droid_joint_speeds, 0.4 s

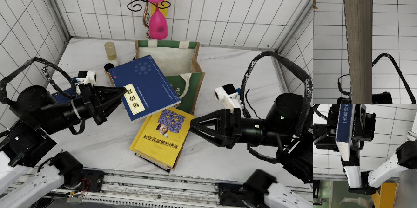R joints 45 31 42 -19 -40 77, 84 -70 322, 7 99 -12, 12 -12 -98, 30. L joints -32 23 33 -7 27 -95, 154 116 331, 52 -86 4, 2 6 100, 9. Camera -137 5 742, 54 5 -84, 9 -100 1

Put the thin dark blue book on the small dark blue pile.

[0.35, 0.55, 0.78, -0.97, 0.80, -1.41, 0.98, 0.54, 0.09, -0.12, 0.06, -0.87, -0.23, 1.00]
